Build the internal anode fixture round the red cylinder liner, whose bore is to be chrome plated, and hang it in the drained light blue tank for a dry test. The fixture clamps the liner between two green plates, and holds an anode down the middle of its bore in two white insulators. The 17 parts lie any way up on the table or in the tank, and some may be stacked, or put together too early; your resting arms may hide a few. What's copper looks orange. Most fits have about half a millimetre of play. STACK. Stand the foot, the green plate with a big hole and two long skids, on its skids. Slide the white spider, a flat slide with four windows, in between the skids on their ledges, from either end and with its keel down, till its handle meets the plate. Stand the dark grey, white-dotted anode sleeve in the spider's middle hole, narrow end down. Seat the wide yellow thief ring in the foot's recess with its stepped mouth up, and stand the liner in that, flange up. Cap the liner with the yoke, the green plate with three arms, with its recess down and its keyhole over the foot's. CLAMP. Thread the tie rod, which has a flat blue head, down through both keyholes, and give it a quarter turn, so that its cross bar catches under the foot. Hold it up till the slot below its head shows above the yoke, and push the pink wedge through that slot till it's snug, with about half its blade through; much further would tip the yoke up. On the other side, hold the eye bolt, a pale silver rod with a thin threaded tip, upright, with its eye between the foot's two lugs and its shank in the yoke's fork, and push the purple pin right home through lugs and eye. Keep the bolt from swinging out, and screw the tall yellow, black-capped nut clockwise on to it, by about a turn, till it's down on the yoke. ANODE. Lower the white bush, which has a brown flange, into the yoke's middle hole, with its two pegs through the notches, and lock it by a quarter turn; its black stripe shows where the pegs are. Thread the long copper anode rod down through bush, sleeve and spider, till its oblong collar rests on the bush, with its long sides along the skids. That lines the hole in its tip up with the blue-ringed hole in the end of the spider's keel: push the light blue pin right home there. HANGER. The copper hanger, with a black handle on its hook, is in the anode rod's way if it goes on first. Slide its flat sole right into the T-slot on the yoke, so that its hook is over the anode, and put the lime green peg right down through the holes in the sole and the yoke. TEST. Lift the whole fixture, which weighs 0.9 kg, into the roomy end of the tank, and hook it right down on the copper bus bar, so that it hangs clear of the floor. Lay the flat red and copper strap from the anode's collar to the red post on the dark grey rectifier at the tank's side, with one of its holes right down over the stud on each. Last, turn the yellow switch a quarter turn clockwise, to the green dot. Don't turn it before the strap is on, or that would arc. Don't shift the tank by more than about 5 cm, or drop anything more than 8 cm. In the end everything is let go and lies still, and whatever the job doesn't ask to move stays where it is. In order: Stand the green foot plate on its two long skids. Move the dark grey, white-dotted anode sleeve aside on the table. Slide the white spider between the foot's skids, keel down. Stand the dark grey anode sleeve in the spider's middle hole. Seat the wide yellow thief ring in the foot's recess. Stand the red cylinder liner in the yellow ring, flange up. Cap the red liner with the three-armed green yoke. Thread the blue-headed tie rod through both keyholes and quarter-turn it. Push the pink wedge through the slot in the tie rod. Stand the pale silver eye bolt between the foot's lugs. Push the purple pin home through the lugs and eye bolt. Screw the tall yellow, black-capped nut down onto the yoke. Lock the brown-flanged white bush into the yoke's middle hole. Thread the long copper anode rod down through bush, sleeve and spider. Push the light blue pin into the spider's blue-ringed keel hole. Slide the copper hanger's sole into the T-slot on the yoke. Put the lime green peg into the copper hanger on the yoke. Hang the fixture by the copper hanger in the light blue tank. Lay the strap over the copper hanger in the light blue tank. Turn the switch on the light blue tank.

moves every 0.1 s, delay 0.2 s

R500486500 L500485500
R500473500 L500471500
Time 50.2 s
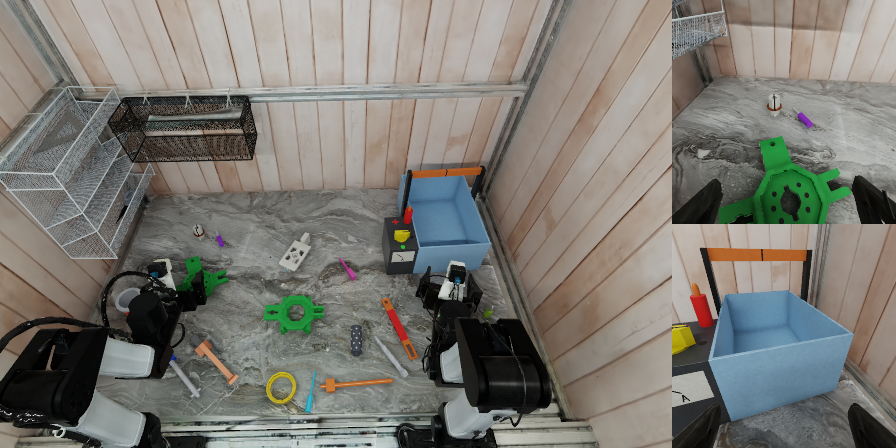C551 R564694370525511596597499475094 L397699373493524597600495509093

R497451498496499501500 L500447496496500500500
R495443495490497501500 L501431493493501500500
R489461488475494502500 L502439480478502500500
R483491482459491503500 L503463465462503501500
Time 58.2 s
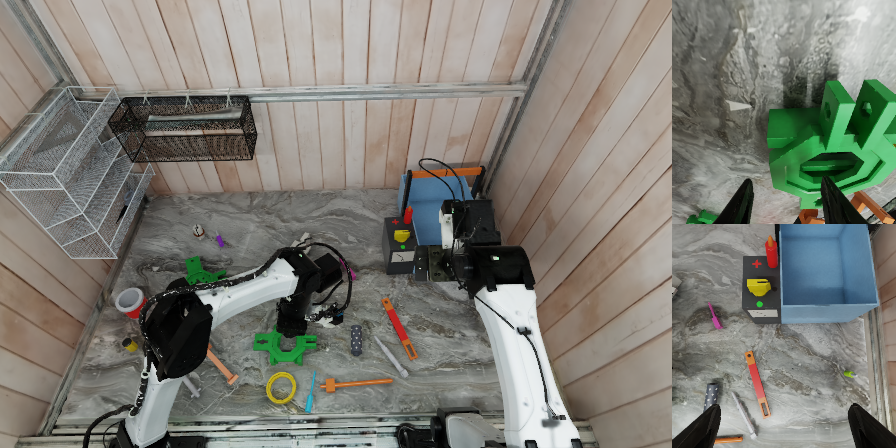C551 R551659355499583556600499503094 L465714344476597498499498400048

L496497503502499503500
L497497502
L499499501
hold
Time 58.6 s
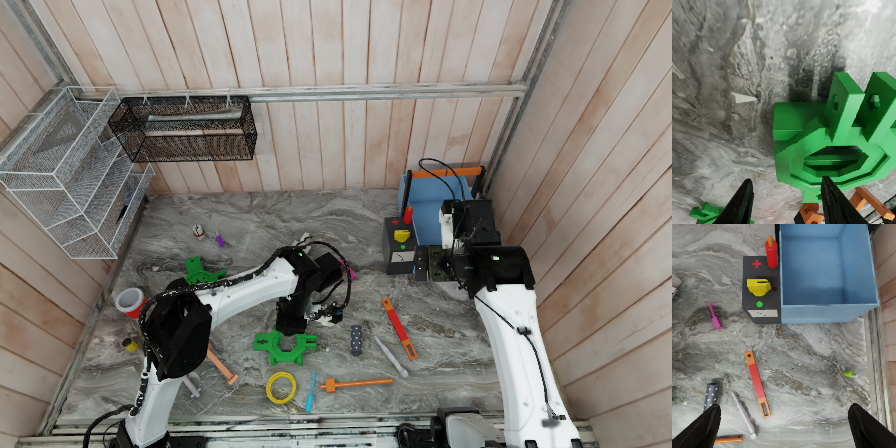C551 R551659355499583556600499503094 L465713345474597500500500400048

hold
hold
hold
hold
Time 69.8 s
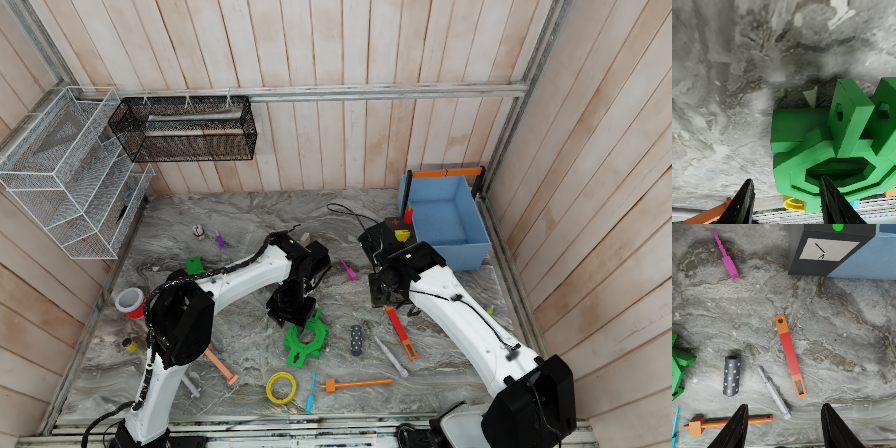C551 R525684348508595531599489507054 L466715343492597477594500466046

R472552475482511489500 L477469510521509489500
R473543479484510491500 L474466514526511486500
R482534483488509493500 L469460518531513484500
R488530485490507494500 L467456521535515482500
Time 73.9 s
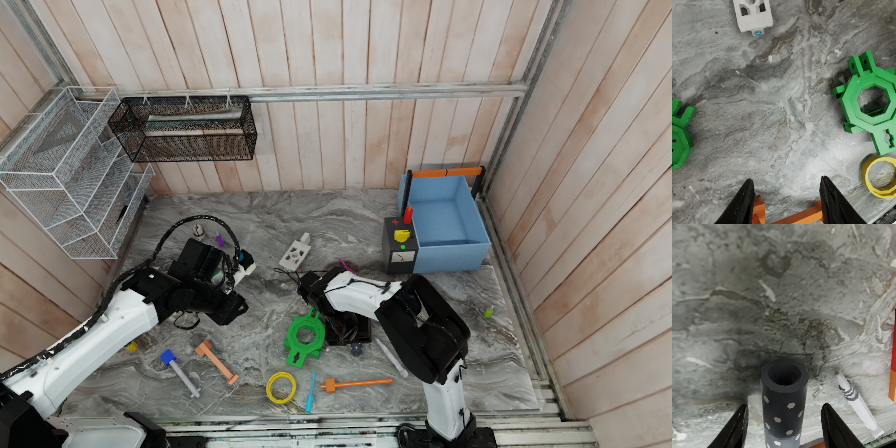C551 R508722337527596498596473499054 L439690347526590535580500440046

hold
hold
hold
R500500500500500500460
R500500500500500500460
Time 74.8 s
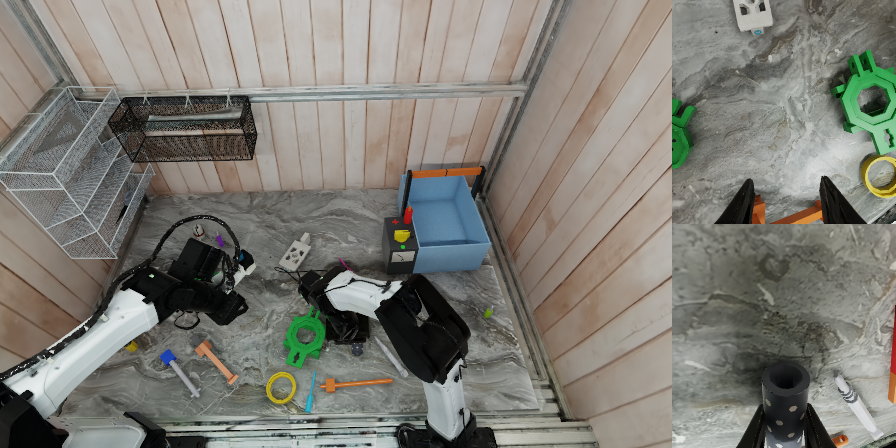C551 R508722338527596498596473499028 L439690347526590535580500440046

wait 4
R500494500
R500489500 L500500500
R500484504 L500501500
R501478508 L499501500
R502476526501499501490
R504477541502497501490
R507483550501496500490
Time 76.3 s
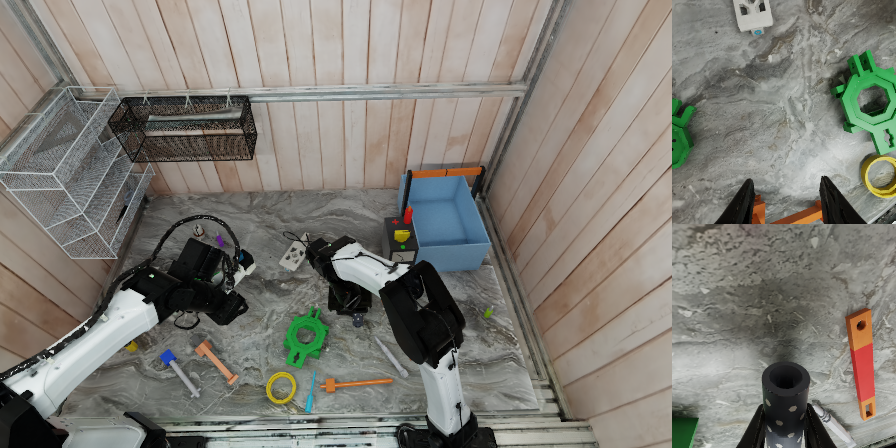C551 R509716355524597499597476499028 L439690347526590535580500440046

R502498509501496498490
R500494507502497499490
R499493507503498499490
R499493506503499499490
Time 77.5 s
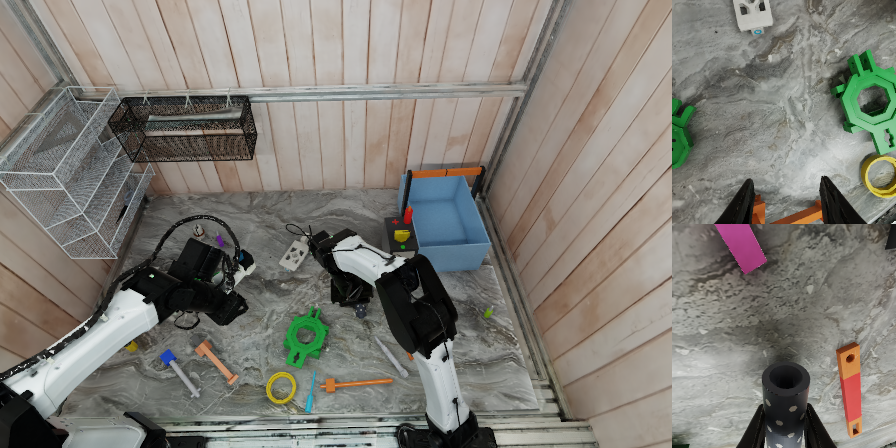C551 R510717360527596500596473504028 L439690347526590535580500440046

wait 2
R500505501
R500511501500501501490
R499515501
R499518500
R500517498
R501515497
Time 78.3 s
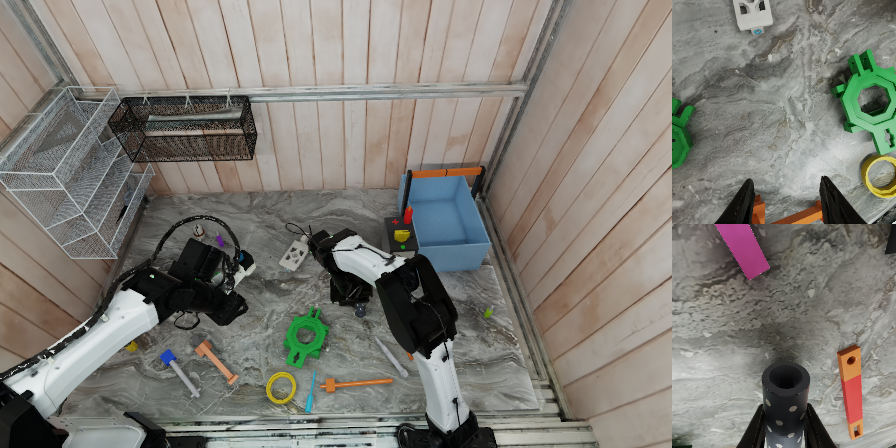C551 R510717361526596501596474504028 L439690347526590535580500440046

R501512497
R501511497
R501509497
R500506498
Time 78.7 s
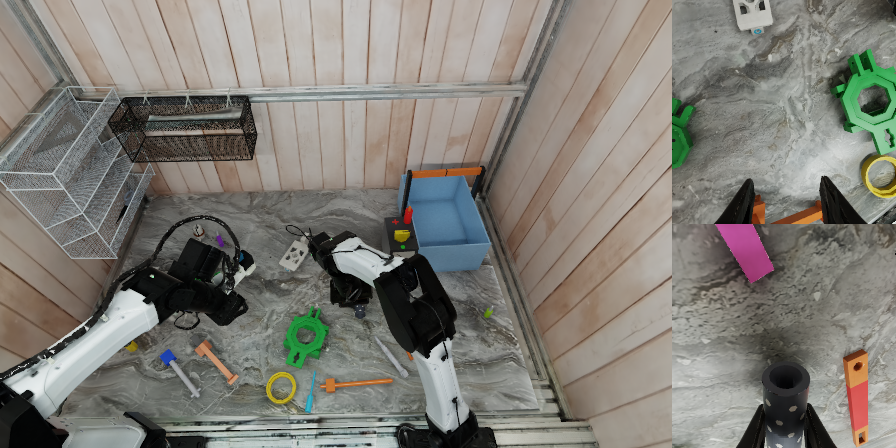C551 R510720361526596501596474504028 L439690347526590535580500440046

R499503499
R499501500
hold
hold
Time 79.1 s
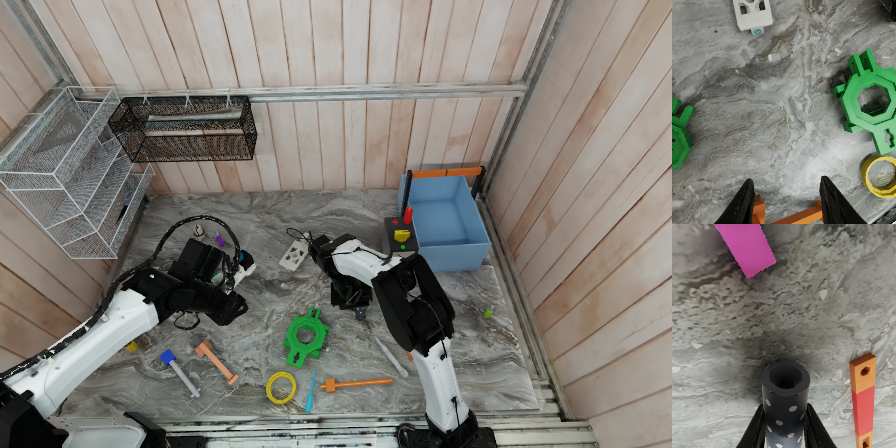C551 R510721360527596500596473504028 L439690347526590535580500440046

hold
R500500499499500500521 L500499500500500500533
R501500499499500500521 L500499500500500500533
R501499500499500500518 L500499500500500500517
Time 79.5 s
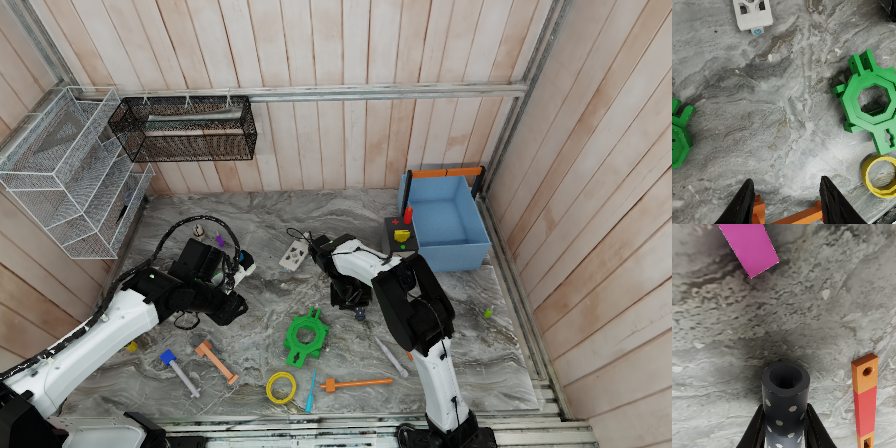C551 R510722360526596500596474504028 L439690347526590535580500440054

hold
hold
hold
hold
hold
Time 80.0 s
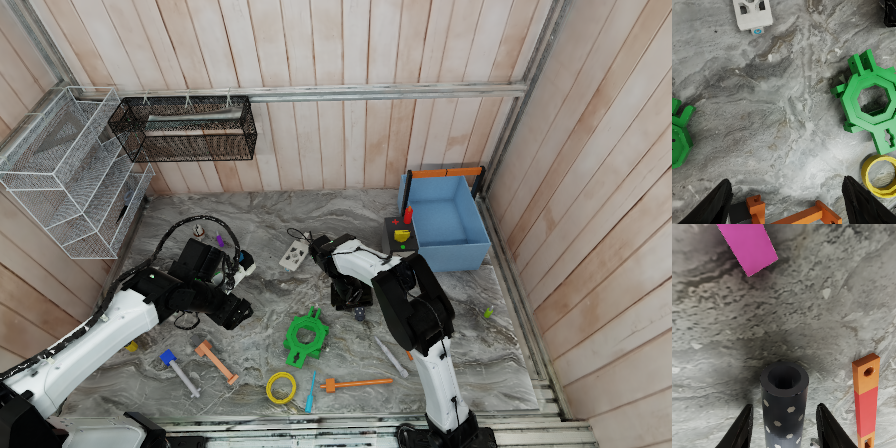C551 R510722360526596499596474504047 L439690347526590535580500440079

R499498501
R499499501
R497493501 L507504513504499498500
R496487501 L513509526507498496500
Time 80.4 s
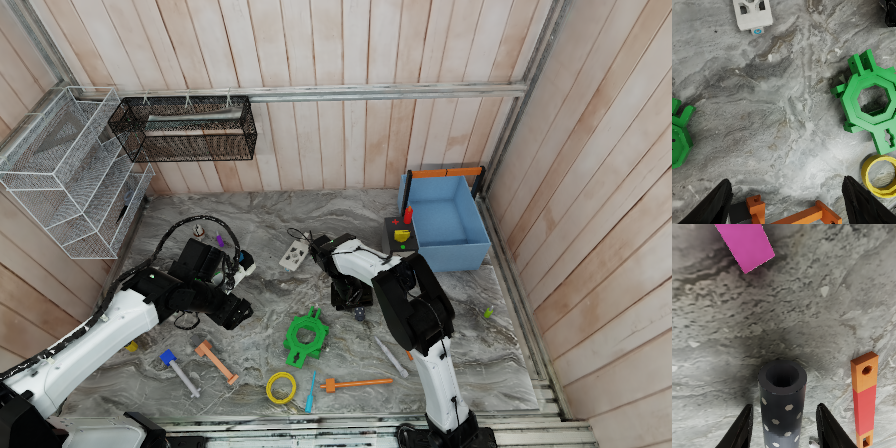C551 R510722360526596499596474504047 L439690347526590535580500440079

R494482501 L523517547512496492500
R494480499 L529525561515494490500
R494479496 L534527571518493488500
R494478495500500500500 L537522578522492486500
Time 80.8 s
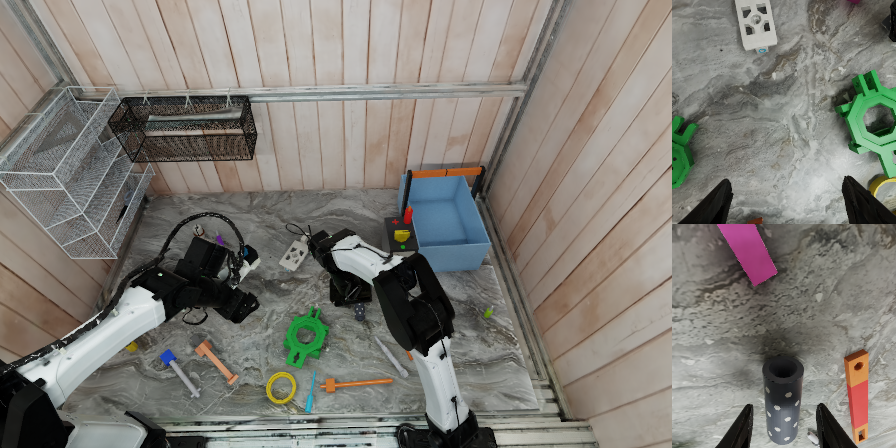C551 R509718361526597499597474504047 L443693354528587540581501441079

R495483495 L536514577524492486500
R495488494 L534509573524492486500
R496492495 L530503567523492487500
R496492496 L529499563522493487500
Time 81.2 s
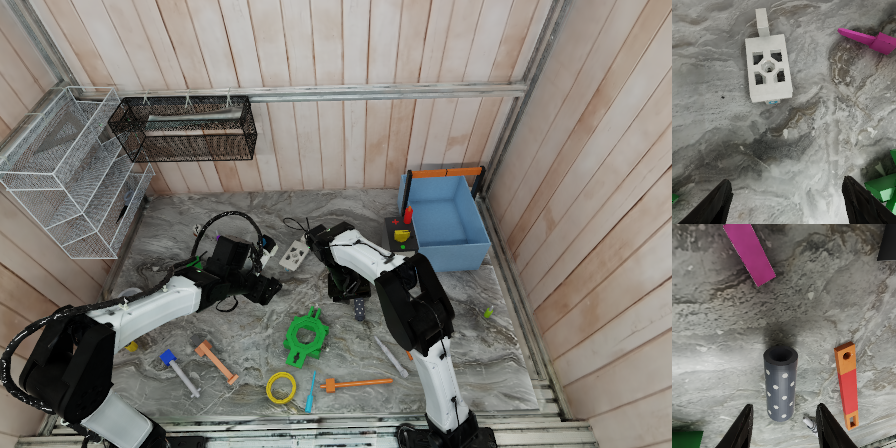C551 R509714362526596498596474504047 L452705373533578553584501446079

R495492498 L528493559522494488500
R495492498 L526489554521494489500
R495492499 L523489548519494490500
R497493500 L521491543517495491500
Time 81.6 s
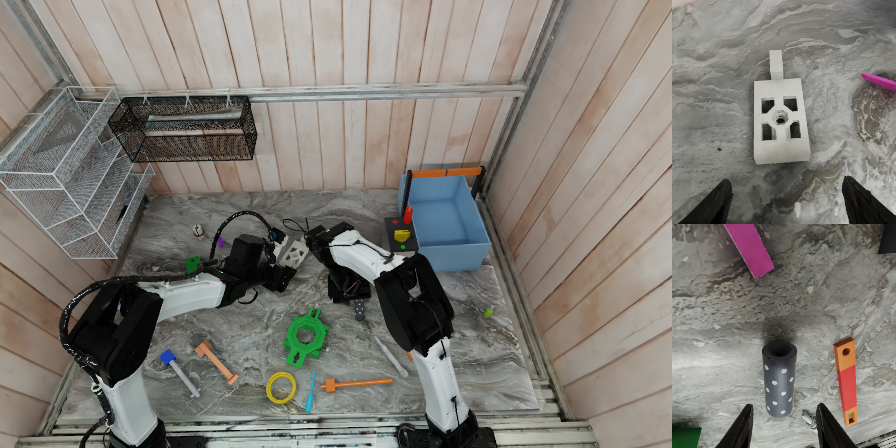C551 R509714361527596498596473504047 L458712389536567565587501451079

R499493501 L518496537514496492500
R499494501 L515502531512496493500
R500497501 L511499522510497494500
L508494515508497495500
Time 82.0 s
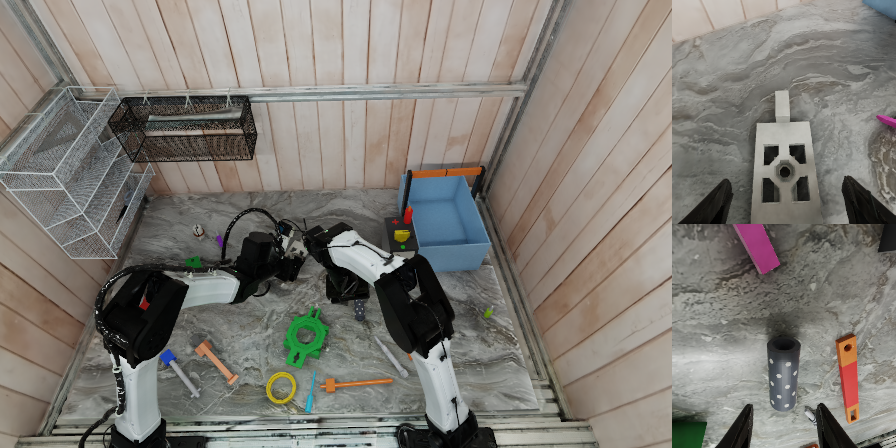C551 R508712360526596499596474504047 L463714399537558573589501454079

L507489512507498496500
L506488510507498497500
L506490509506498497500
L506491508505498498500
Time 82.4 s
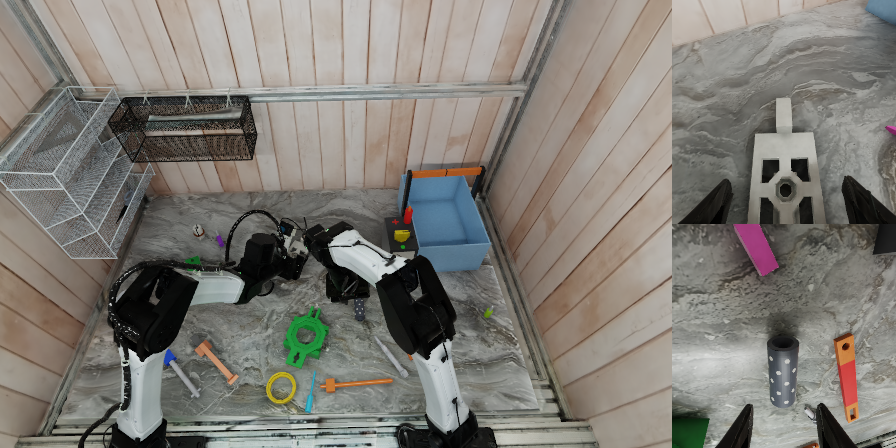C551 R508712360526597500597474503047 L464716402538554575589500455079

L505494507504499498500
L502497505
L500500502
hold
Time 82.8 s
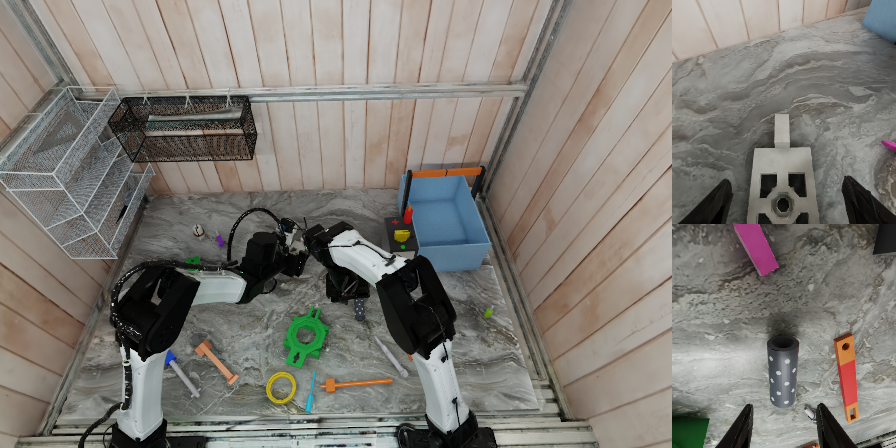C551 R508712360526597500597474503047 L466714404538550577590500456079

hold
hold
L499509500
L499517500499499501500
L499522500
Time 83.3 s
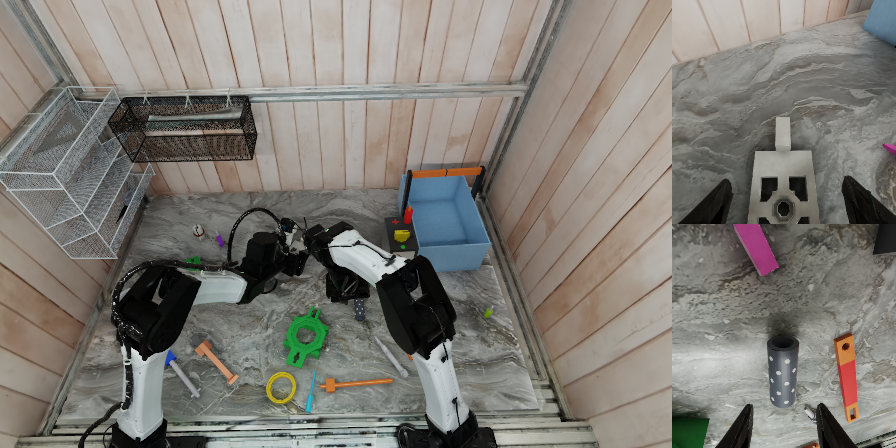C551 R508712360526597500597474503047 L466714404538549578590500456079

L499523500
L500517500
L500512500
L500506500
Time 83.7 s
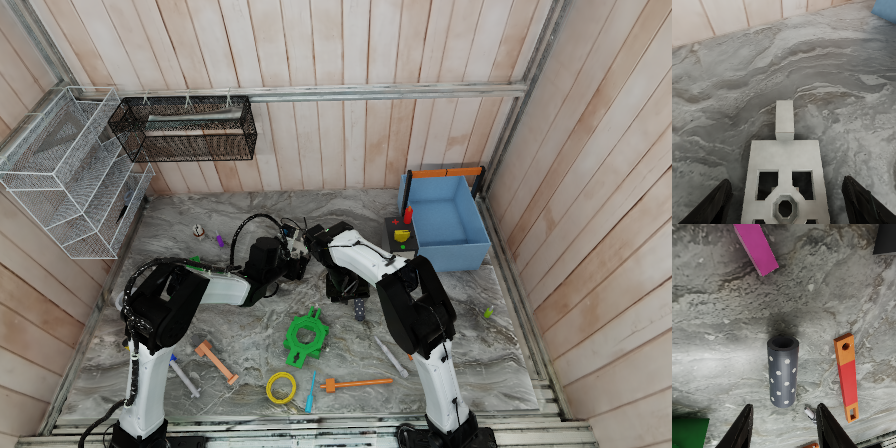C551 R508712360526597500597474503047 L466721404537551578590500457079

L500502499
hold
L500501498
L500502498
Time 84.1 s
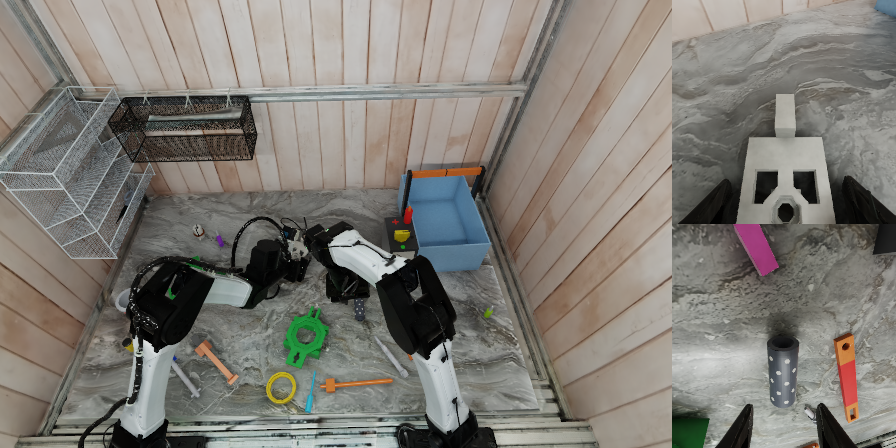C551 R508712360526597500597474503047 L466722405537550578590500457079

L499503497
L500502497
L500503497
L499503497
L499503497
L499503498
L499502498
hold
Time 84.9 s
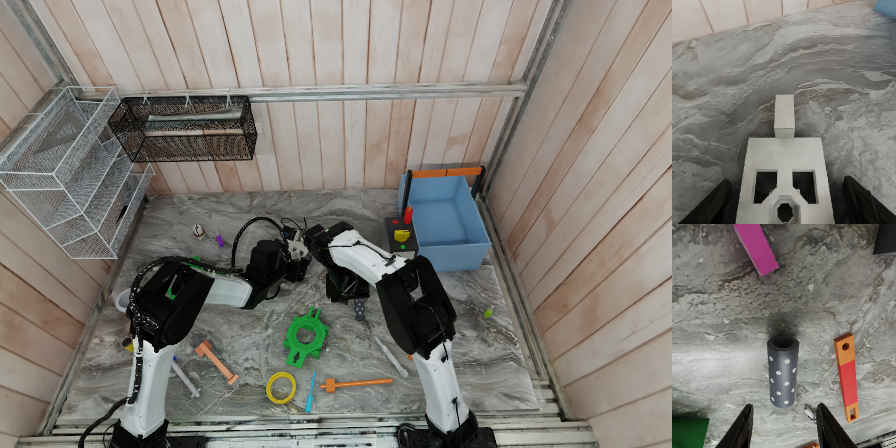C551 R508712360526597500597474503047 L466722405537550578590500457079

hold
hold
hold
L500499501500501500460
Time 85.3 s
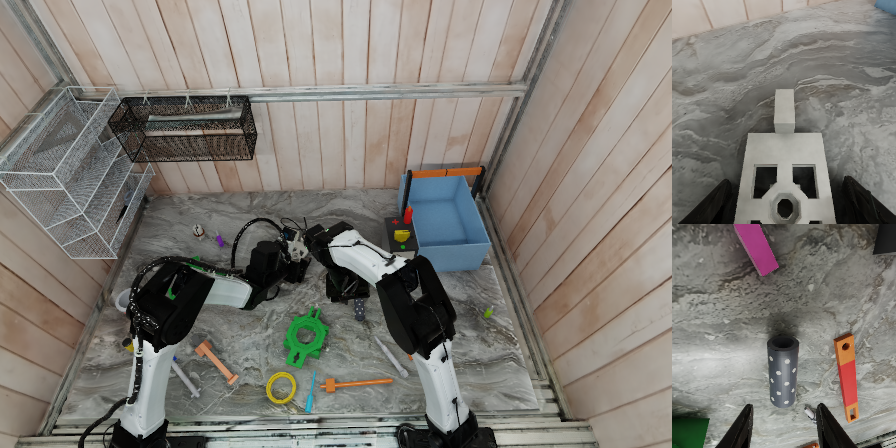C551 R508712360526597500597474503047 L466723404537551578590500457079

L500499501500501500460
L500499501501500500460
L501499500500501500460
L501499500500501500460
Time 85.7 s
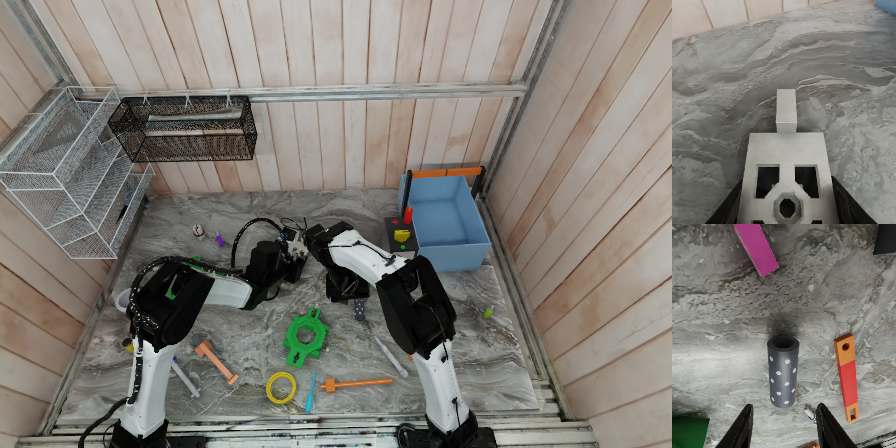C551 R508712360526597500597474503047 L466723404537551578590501457055

L500499501500500500460
hold
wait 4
R497494502501500500490 L501492500
R495487504501500500490 L501486500
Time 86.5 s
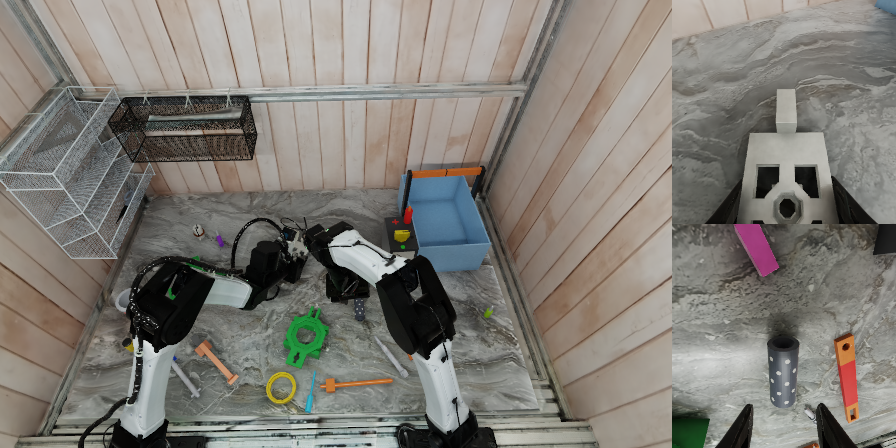C551 R508712360526597500597474503047 L466723404537551578590501457055

R492480505502500501494 L500480500
R491476505 L500474500
R492476502501500501500 L500464500
R493476500 L501455502
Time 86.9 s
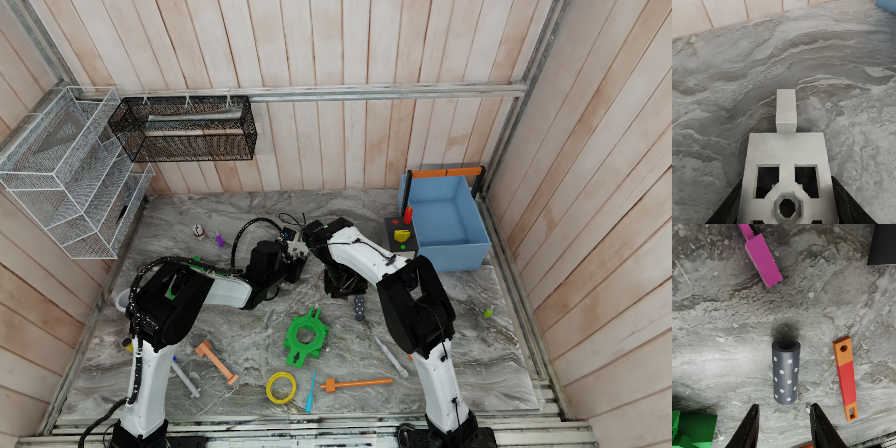C551 R506708362524597502597476503038 L465723404536552577590501457055

R495477499499500500500 L495440493503504503490
R495476498499500500500 L490429483503508506490
R496475496499499502500 L482439460502517513490
R496474495499498503500 L474460439501524520490
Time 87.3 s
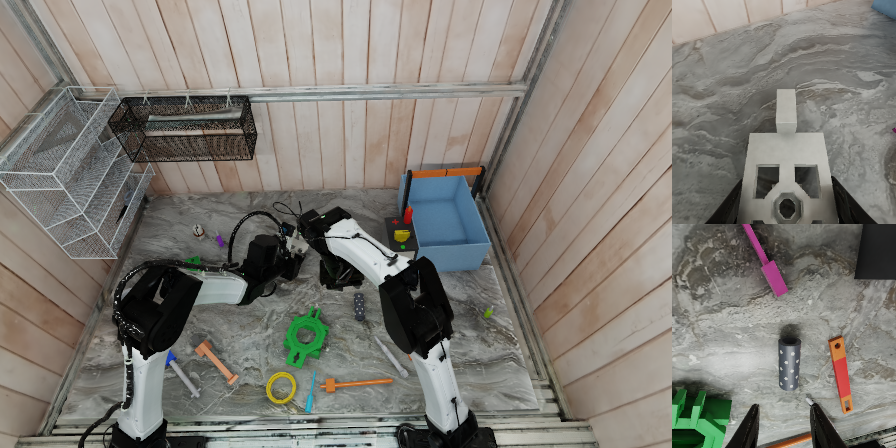C551 R503701365523597504597477503038 L465715402536554576590502456055

R499468493497492507500 L486486425504532521490
R502460492496486510500 L503500420509539520490
R508457489496477516500 L529495426517543512490
R515454487497472521500 L546483433524544504490
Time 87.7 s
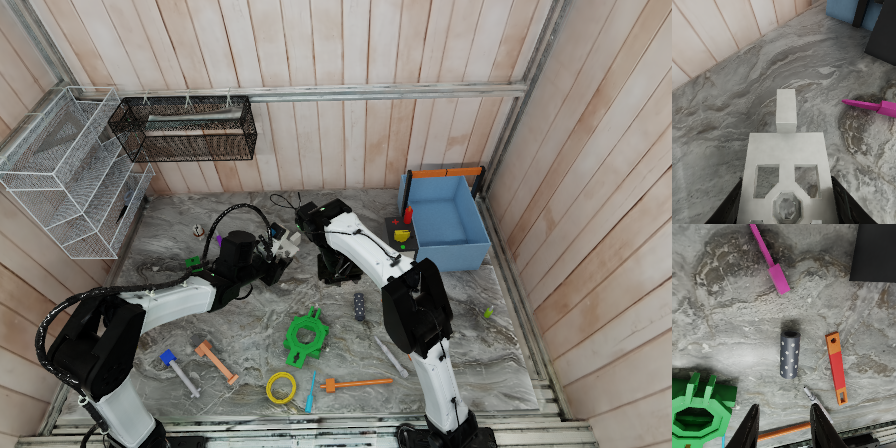C551 R502696364520598503598480508038 L459700385544557570577516438055

R518455485500467523500 L556467441530542495490
R516461484502464524500 L557456447533539490490
R509469484506461524500 L549453453533534487490
R506473485509460524500 L543453457532530486490
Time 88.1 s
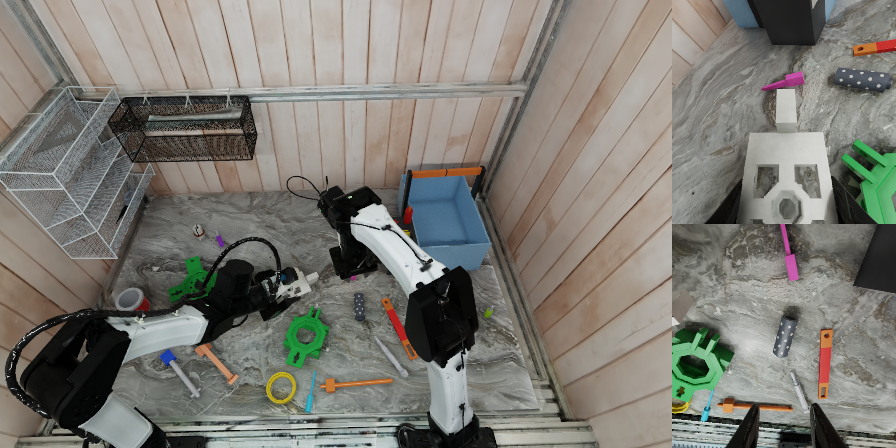C551 R508685361503600501595497531038 L470702363566553553543531415055

R504472485514458525500 L534458464527524487490
R504468486519457526500 L529463469524520488490
R503466484525455526500 L525469477520516489490
R501464483530453526500 L522477482516513491490
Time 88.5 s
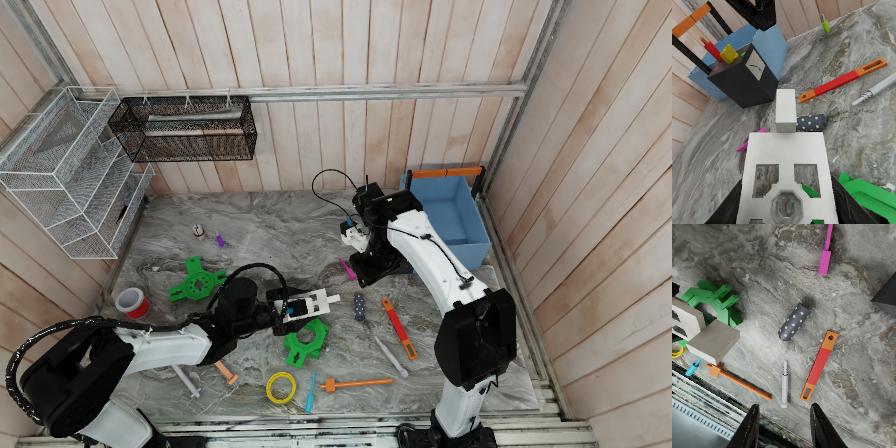C551 R515680356482598502578513562038 L483695350584535541522548415055

R499465482536452524500 L524488488512509493490
R497465482540453523500 L526498492509507495490
R496467482544454520500 L529502498507505496490
R495467482547456518500 L530500506506503495490
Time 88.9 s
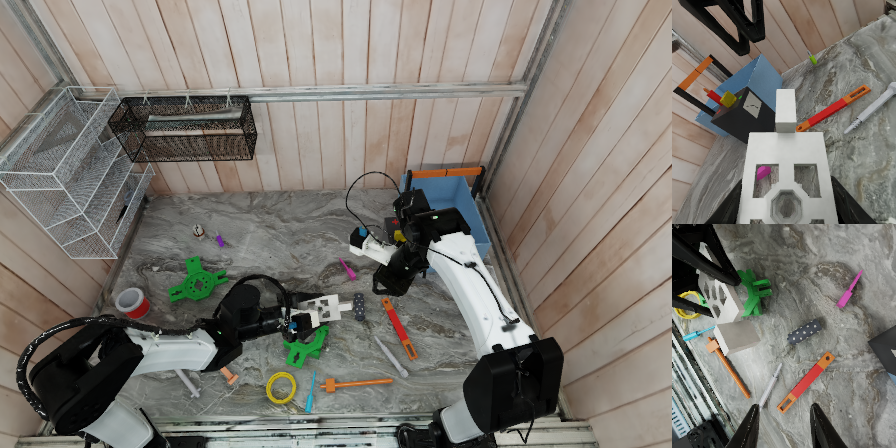C551 R519673349459590512544508589038 L490692344591524534515558420055

R494472483550458515500 L522491509507500494490
R492477484552460513500 L512486508506499494490
R490488489545467510500 L505484506505499495490
R488495495538474508500 L503484505505499495490
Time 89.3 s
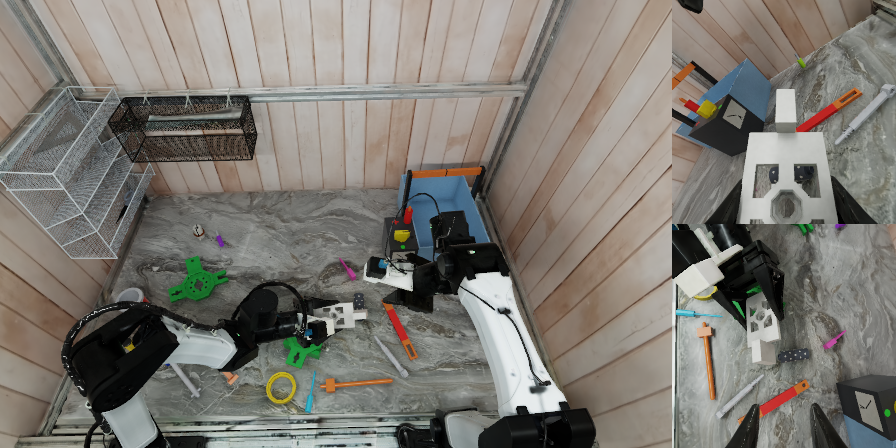C551 R522668342439576525508475597038 L498697344592524530511559420055

R487500501528482507500 L503486505504499496490
R489502505521488506500 L503486505504499496490
R490501506516492505500 L503488504503499497490
R491502506513495505500 L502491503502499498490
